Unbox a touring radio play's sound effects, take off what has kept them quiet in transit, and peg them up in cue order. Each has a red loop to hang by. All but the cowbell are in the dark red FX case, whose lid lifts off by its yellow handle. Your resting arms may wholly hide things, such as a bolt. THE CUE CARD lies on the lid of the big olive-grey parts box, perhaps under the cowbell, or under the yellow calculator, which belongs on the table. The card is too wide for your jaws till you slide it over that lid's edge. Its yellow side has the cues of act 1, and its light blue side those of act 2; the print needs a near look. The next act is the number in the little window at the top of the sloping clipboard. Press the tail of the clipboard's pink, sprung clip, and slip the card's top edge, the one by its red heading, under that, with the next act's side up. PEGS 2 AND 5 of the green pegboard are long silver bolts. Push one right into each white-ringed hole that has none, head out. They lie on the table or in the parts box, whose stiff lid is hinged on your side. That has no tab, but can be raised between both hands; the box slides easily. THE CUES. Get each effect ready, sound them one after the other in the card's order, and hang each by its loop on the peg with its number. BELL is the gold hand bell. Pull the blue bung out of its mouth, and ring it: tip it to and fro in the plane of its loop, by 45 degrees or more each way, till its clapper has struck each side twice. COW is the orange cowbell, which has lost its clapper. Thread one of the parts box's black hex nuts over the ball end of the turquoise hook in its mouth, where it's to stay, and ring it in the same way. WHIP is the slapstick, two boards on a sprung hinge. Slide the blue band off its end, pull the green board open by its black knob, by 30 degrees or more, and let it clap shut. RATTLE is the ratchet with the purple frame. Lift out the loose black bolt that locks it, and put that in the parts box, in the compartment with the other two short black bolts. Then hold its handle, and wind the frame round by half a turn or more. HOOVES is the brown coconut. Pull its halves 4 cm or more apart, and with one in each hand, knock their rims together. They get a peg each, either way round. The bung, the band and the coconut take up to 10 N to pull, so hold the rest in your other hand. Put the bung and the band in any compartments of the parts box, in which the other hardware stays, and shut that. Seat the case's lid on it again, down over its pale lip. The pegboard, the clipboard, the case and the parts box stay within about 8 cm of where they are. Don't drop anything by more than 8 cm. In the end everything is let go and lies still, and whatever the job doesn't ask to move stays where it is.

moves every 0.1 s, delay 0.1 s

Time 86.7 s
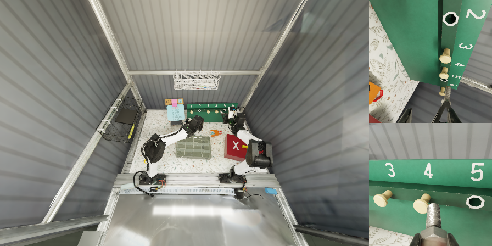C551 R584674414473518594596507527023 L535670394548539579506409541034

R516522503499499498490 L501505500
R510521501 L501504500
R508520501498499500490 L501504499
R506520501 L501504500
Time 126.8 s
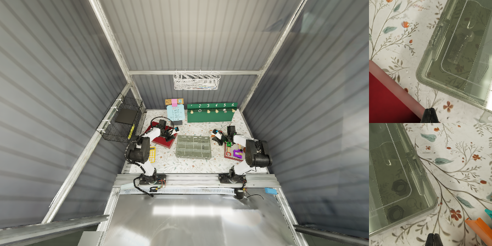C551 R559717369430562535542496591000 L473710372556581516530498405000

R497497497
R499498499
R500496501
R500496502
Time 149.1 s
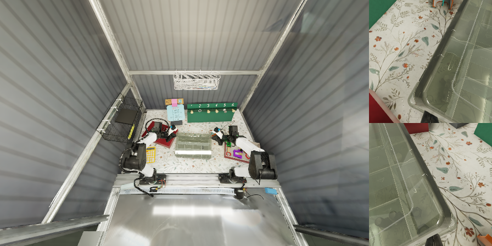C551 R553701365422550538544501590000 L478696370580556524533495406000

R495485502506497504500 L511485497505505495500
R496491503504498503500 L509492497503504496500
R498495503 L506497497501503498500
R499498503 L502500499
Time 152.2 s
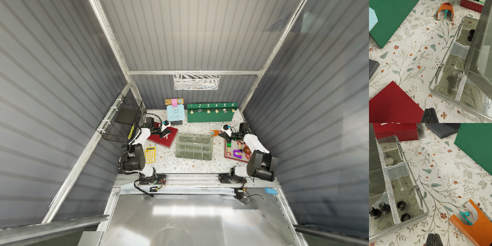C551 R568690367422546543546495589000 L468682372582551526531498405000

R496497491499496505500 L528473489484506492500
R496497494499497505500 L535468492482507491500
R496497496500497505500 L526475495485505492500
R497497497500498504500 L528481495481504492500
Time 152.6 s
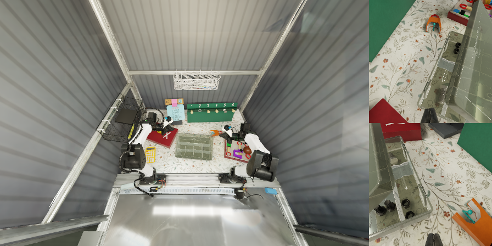C551 R568690365421545541544496590000 L475672371585550516525490404000

R497497499500498504500 L534486494478505491500
R498499500 L534486496479505491500
R499499500 L539490495478506490540
L541495496476505490540
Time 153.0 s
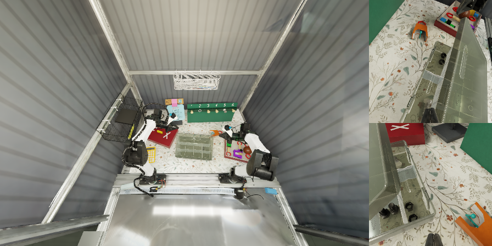C551 R567689364419542540543497590000 L485668371588548504519474405007

L534497498479504491540
L536502499478505491523
L538503500479505490516
L535501501482505491505
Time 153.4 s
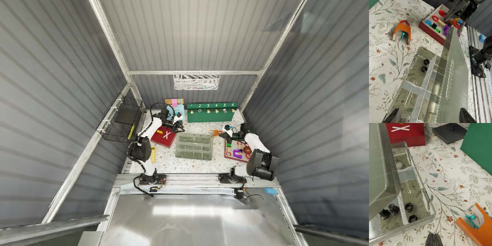C551 R567689364418542540543497590000 L496670370590543491514454412059

L537502501481505490500
L541500502481506489500
L533497503485505490500
L533497502485506491500
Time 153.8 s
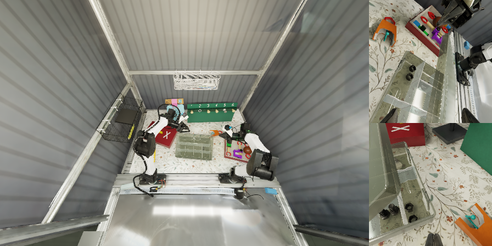C551 R567689364418542540543497590000 L507673370591536480507438422061

L532495501484506492500
L533495500485507492500
L531499497485508494500
L528502492487509496500
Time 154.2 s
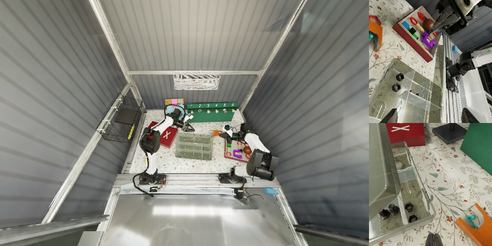C551 R567689364418542540543497590000 L518674370591529470500427431061

L523502491488509498500
L516504487490510500500
L512506484492510502500
L508509481493511504500
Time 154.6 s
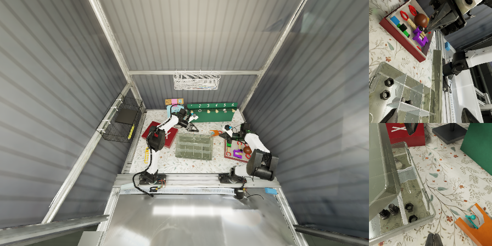C551 R567689364418542540543497590000 L524675369588529462497424435061

L506510480494510505500
L504511482495509505500
L501511486496507505500
L500511489497506505500
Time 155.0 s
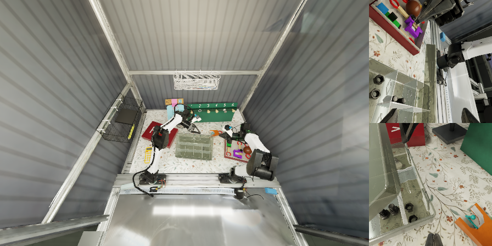C551 R567689364418542540543497590000 L527676364582531452493422438061

L500512490497506505500
L501512490497506505500
L502513489497506506500
L502512490497505505500
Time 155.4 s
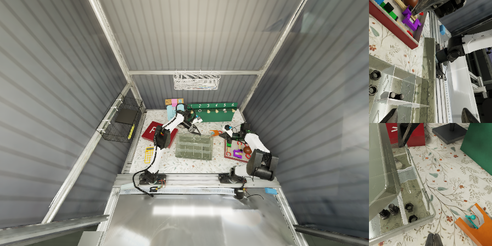C551 R567689364418542540543497590000 L528678362578534448493422438061

L500510493497504504500
L499508496497502502500
L499507498497501502500
L500507497497501502500
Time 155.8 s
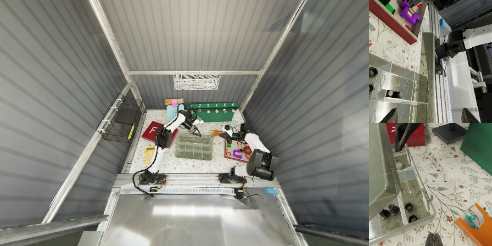C551 R567689364418542540543497590000 L528678361576536446492422438061

L500507497497501502460
L500507499497501501460
L500505500498500501460
L500502500499500500477
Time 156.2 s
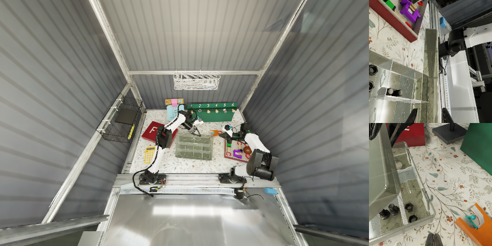C551 R567689364418542540543497590000 L528680360575535445493420440016

L500499500500500500485
L500499500500500500485
L500499500500500500485
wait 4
L499492493506500499490
L499485485513500498490
L497478476520500498490
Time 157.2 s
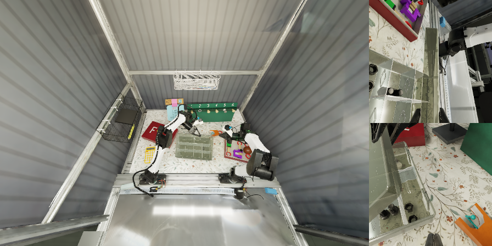C551 R567689364418542540543497590000 L528680360576535445493420440016

L498471471527500498490
L500468471532500497490
L500471473533499496490
L499475475532498496490
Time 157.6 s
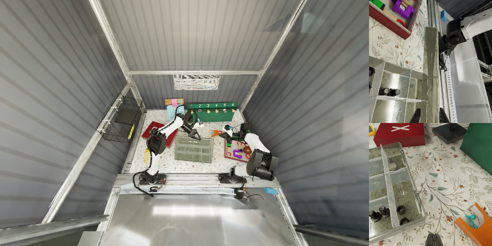C551 R567689364418542540543497590000 L526674348575545451491434426016

L499479476532497496490
L500482475532497495490
L500485475532497495490
L500489475532497495490
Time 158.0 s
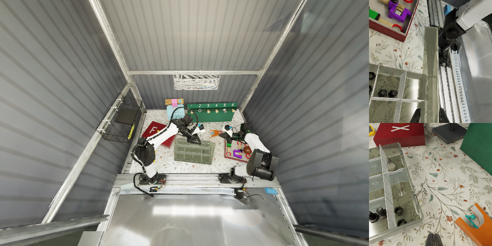C551 R567689364418542540543497590000 L525667336575554463488456411016

L500492476533497495490
L500496477533496495490
L501499478533496495490
L501504480533495495490
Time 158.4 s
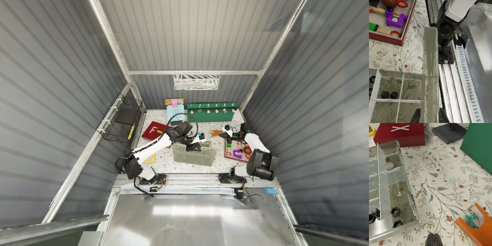C551 R567689364418542540543497590000 L523665322577560476485481403016

L502507484531495496490
L503508494525494497490
L503510500522493497490
L502511502520493498490
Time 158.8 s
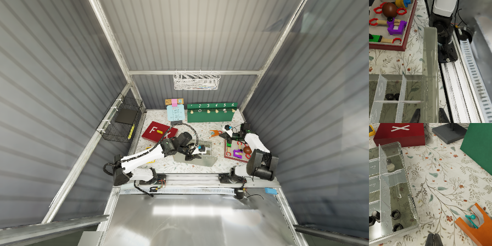C551 R567689364418542540543497590000 L523664311579561489483505402016

L501512501519493498490
L501512504517493498490
L501511508515493499490
L501511510513493499490
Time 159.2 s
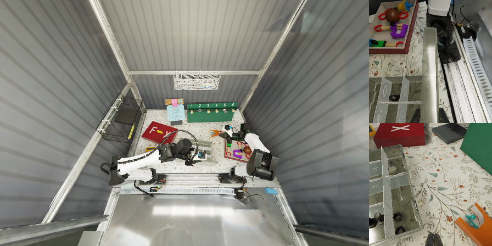C551 R567689364418542540543497590000 L523666306580560497483518403016

L501512510513494499490
L500512508513494499490
L499512508513494499490
L499512509512494500490
